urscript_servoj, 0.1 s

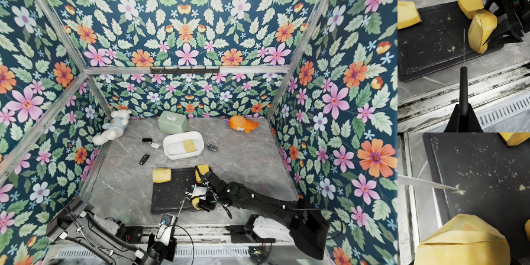R joints 53 66 33 -24 -15 -20, 133 -58 74, 9 57 -82, 98 -21 -3, 64. L joints -120 86 62 -72 -44 -105, -9 48 139, 64 -27 -72, -32 -94 7, 9. Camera -112 -63 889, 63 0 -78, -1 -100 -1
servoj([0.9223, 1.1539, 0.5738, -0.4244, -0.2705, -0.3560]) # right
rq_move(81) # right
servoj([-2.0942, 1.5045, 1.0772, -1.2592, -0.7690, -1.8320]) # left
rq_move(230) # left

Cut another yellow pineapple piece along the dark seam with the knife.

servoj([0.9021, 1.1451, 0.5339, -0.3426, -0.2612, -0.3661]) # right
rq_move(88) # right
servoj([-2.0445, 1.5711, 1.1443, -1.3055, -0.7943, -1.8668]) # left
rq_move(254) # left
